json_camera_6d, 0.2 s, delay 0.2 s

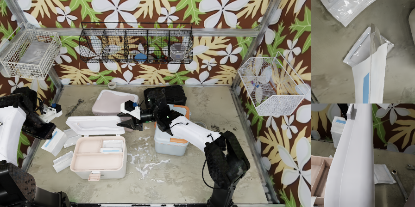R -147 69 751, -98 16 14, -7 -86 51, 42. L -440 138 751, -1 57 82, 95 28 -18, 3. Camera 876, 0 -63 -78
{"right": {"position": [-0.147, 0.069, 0.751], "rotation": [-0.206, -0.488, -0.848, -0.069, -0.857, 0.510], "gripper": 0.042}, "left": {"position": [-0.440, 0.138, 0.751], "rotation": [0.326, -0.775, 0.541, 0.945, 0.275, -0.176], "gripper": 0.003}}

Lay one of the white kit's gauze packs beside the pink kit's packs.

{"right": {"position": [-0.147, 0.068, 0.751], "rotation": [-0.205, -0.487, -0.849, -0.068, -0.858, 0.509], "gripper": 0.041}, "left": {"position": [-0.478, 0.189, 0.805], "rotation": [-0.033, -0.802, 0.596, 0.999, -0.016, 0.034], "gripper": 0.000}}
